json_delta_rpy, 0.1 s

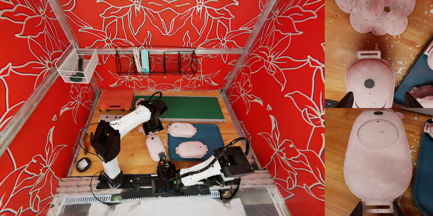R 85 39 57, 76 28 -59, 36 -93 1, 37. L 249 88 124, 2 -3 -100, 35 -94 4, 65. Camera -150 61 856, 63 -4 -78, -3 -100 2

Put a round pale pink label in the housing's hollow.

{"right": {"grip": 0.27}, "left": {"position": {"x": 11.6, "y": -1.6, "z": -6.8}, "rotation": {"roll": 0.3, "pitch": 0.2, "yaw": 0.6}}}
